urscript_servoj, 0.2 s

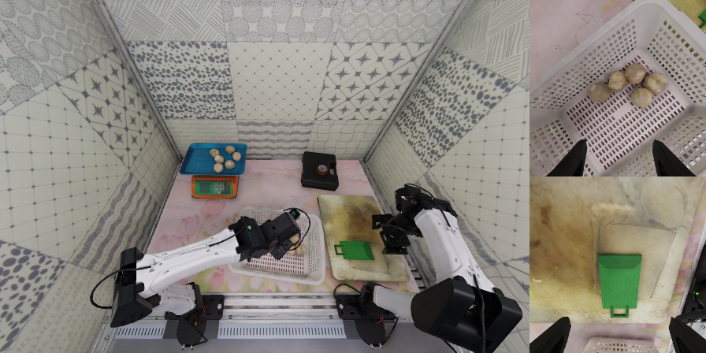R joints -20 74 65 -80 0 70, 189 -371 144, 0 0 -100, -100 1 0, 90. L joints -66 83 73 -53 -16 -14, 184 10 182, 41 -30 -86, -72 -69 -10, 62. Camera -46 60 799, 63 0 -77, 0 -100 0
servoj([-0.3504, 1.2870, 1.1287, -1.4043, 0.0003, 1.2265]) # right
rq_move(10) # right
servoj([-1.1461, 1.4506, 1.2710, -0.9200, -0.2754, -0.2389]) # left
rq_move(85) # left

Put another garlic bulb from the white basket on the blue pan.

rq_move(8) # right
servoj([-1.2750, 1.5053, 1.2070, -0.8062, -0.3098, -0.3024]) # left
rq_move(83) # left
